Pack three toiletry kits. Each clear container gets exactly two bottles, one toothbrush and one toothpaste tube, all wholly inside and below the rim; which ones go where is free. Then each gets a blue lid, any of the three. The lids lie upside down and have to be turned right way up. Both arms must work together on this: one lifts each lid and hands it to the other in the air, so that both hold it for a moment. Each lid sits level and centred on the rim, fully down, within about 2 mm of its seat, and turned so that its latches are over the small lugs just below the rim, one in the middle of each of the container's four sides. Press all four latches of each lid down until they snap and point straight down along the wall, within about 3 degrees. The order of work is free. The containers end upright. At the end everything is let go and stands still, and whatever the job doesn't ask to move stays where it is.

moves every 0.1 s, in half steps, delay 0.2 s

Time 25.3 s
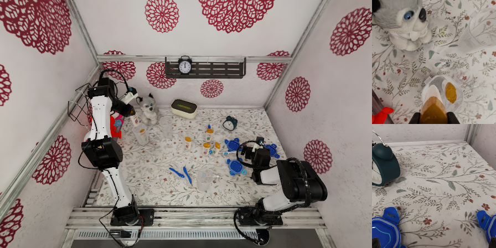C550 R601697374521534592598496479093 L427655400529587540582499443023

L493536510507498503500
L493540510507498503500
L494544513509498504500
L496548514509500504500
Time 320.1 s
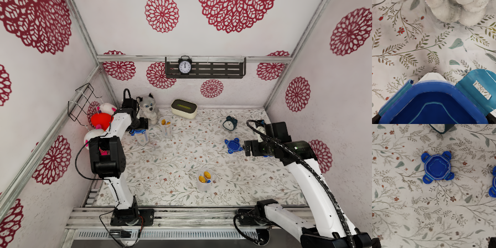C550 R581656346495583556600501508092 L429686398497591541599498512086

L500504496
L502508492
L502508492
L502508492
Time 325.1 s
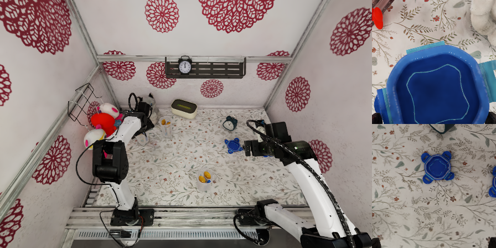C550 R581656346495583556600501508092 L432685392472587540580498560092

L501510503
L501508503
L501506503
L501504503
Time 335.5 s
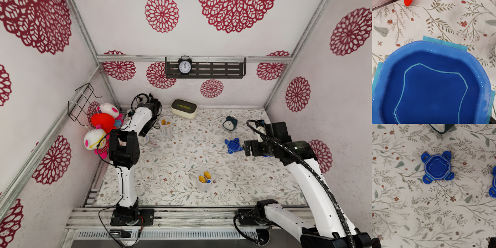C550 R581656346495583556600501508092 L435688395457587522541498591081

L497510496497498501495
L499510497497498501495
L499510497499498502505
L498510499
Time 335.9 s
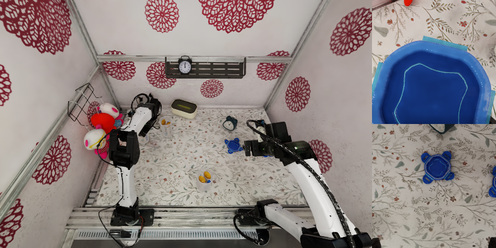C550 R581656346495583556600501508092 L435688395457587522541498591081

L499510497
L499508497
L499508497
L499508497
L499508497
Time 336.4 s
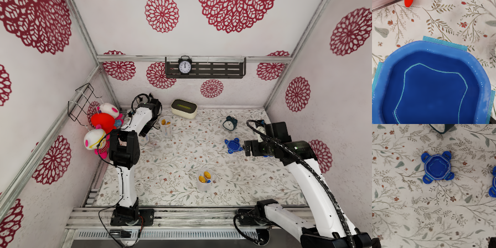C550 R581656346495583556600501508092 L435688395456587522541498591081

L499508497
L501508498
L503508499
L503508499
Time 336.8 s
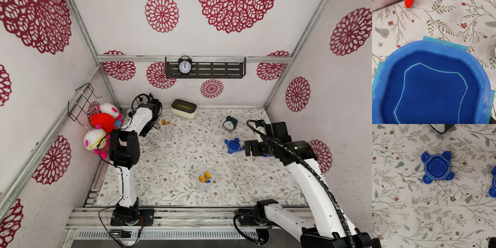C550 R581656346495583556600501508092 L435688395455586522540498591081

L503508499497502496514
L503508499497502496513
R500500500500502500500 L501504498496502498509
R500500500499504502500 L499494502
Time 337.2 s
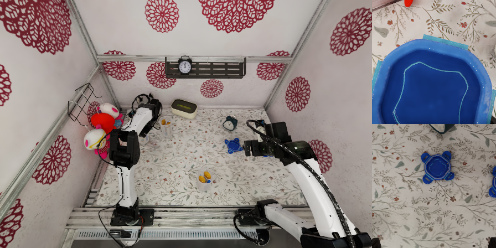C550 R581656346495583556600501508092 L435689395456587521540498591088

R500504509496516509500 L497482501
R502506519491530515500 L496478498499500502500
R499518544481552526500 L495466496
R499522564475572535500 L494454495497500501500
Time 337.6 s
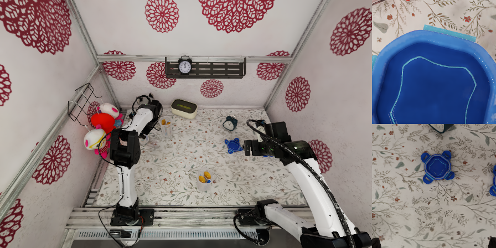C550 R581656347495583555600503505092 L435690394456588520541499591093

R499544586466594539500 L492444494
R501562598461608541500 L490438493
R502582598461616537500 L493440497
R505592597461622530500 L496444498497504501500
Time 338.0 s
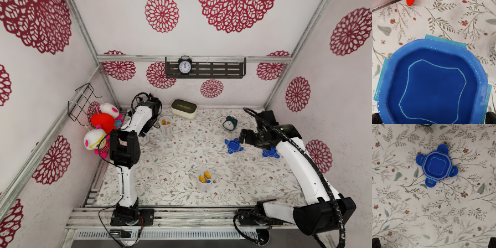C550 R579663359498591542594516471092 L435685395457588520540499591093

R508610587462620520500 L500452500497514496500
R510622582463616513500 L504458500496524494500
R511618561467598504500 L506448501501546489500
R515610544470582499500 L509426504508564484500
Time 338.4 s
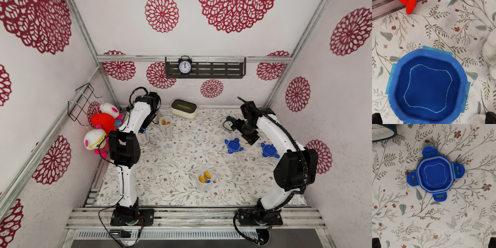C550 R578679377502598521561516423092 L435678396458588522542498591093

R515576525478556496500 L511398496521586483500
R515550511485538495500 L512376493532604484500
R515524496489520495500 L516376481540618495500
R513508491492510494500 L519380478548628505500
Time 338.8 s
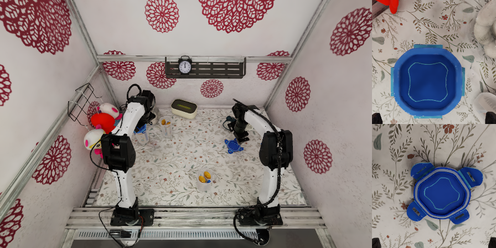C550 R579697387504600506529505404092 L435673393473592529566495575093

R511504490492504494500 L524404467551628518500
R512506488492502494500 L526418464556624526500
R513508486490502493500 L525438461554606530500
R512510484490502493500 L520448463554590530500
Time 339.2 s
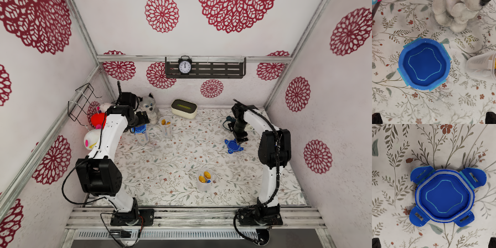C550 R579698388504600506524505403092 L435661384497586551595486529093

R510508487492502494500 L515460474543562522500
R509504491495502497500 L509468482533538515500
R505502494 L507466499527522508500
L506466505522514506500
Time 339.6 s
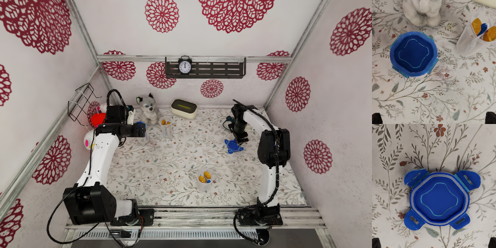C550 R580699387506600503524501403092 L436660374511578562599494490093

L504462511521508503500
L503460512519506502500
L504460511519506502500
L504462511517506501500
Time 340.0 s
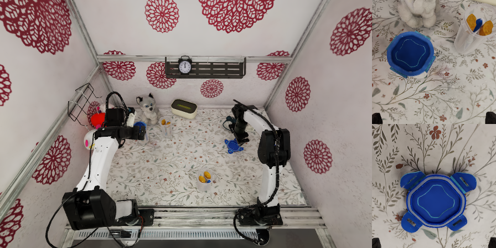C550 R580699386507600502523500403092 L436661373512577563599497485093

L502464510517504501500
L501474507511502501500
L502486505507500499500
L501494503
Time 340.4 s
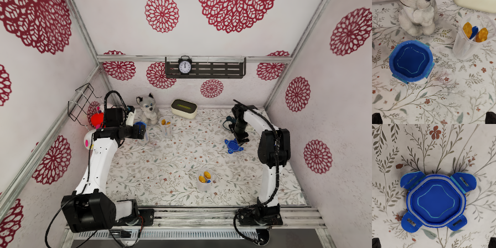C550 R580699386507600502523500403092 L437657374513573567598498482093

hold
hold
hold
R497506505503502499500
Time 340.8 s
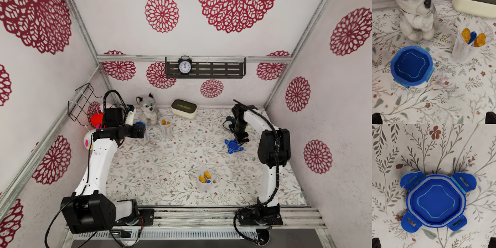C550 R580699386507600502523500403092 L437656374514572569598499482093

R498512510504502500500
R499528513504506500500
R500542513506508501500
R499558511504508500500
R500568509503508499500
R501566507500506500500
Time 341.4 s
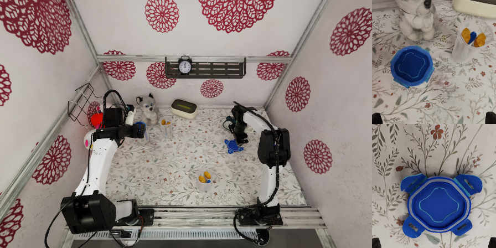C550 R580703387507600503520502402092 L437656374514571569598499482093

R500558504
R501540503500502500500
R501528498498500499500
R499516502
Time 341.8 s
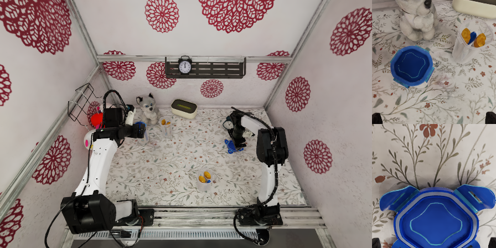C550 R581712386507600501518500402092 L437656374514571569598498482093

R500512500
R501510498
R501508498
R501508498
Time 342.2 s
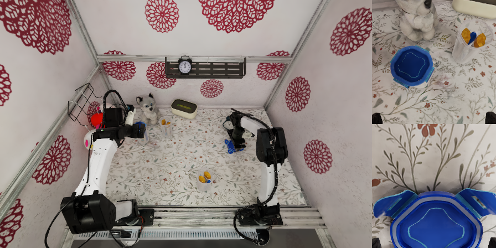C550 R581714386507600501517500402092 L437656374514571569598498482093

R501508498
R500506500
hold
hold
hold
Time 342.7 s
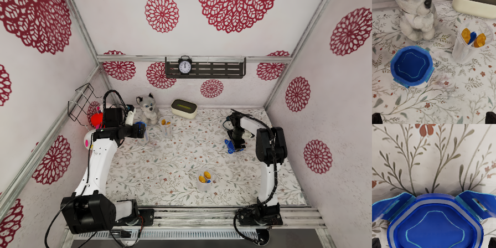C550 R581715386507600501517499402092 L437656374514571569598498482093

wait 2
R501500503503500499500
R498506504
R498510504
R498512499
R499516497
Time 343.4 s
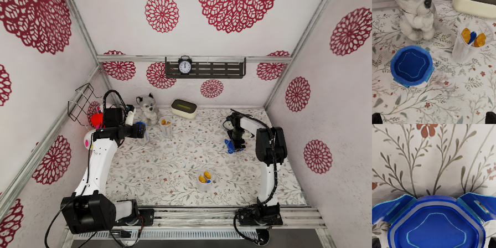C550 R581716386507600501517500402092 L437656374514572569598498482093

R500514496
R500512496
R499508497
R499504497
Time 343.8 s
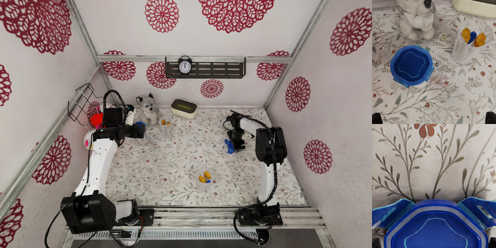C550 R581717386507600502517500402092 L437656374514572568598498482093

hold
hold
R498502499497500501485
R499502497497500501485
